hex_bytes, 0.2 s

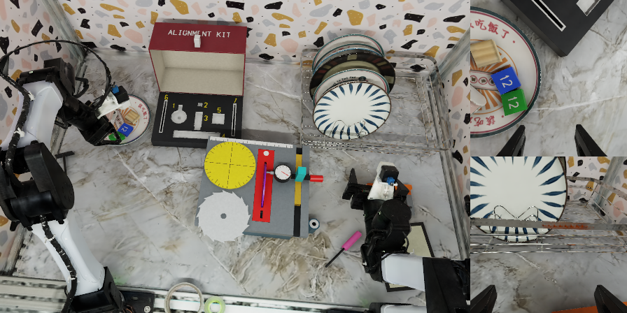R 360 799 330, 17 26 95, 99 -5 -16, 93. L -314 788 438, 37 93 6, 61 -20 -77, 48. Camera 887, 1 90 43, 100 -1 0

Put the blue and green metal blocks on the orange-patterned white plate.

8008008008008008000007FD6A88AC8367FD7537AD
